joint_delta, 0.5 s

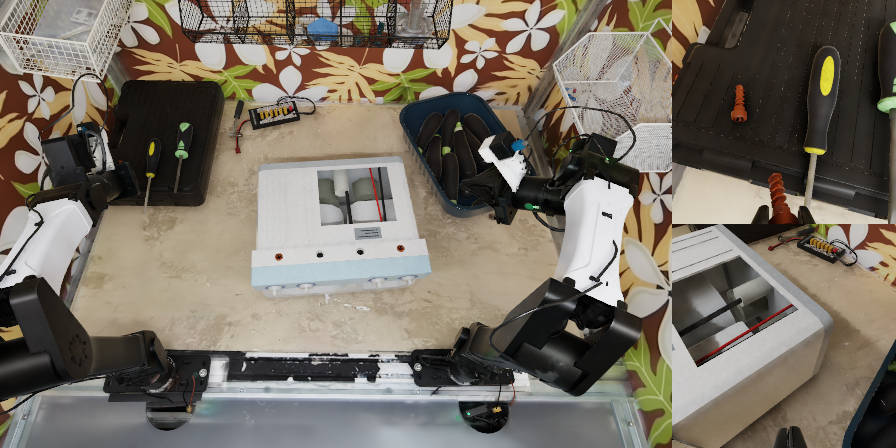R joints -30 76 70 -73 -60 -78, 279 -295 248, 49 71 -50, 82 -57 -1, 0. L joints 15 77 52 -19 3 -1, 374 396 158, 70 14 -70, 23 -97 4, 14. Camera -113 -36 834, 48 -2 -88, -2 -100 1

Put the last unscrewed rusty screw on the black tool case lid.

L518686532700534556486
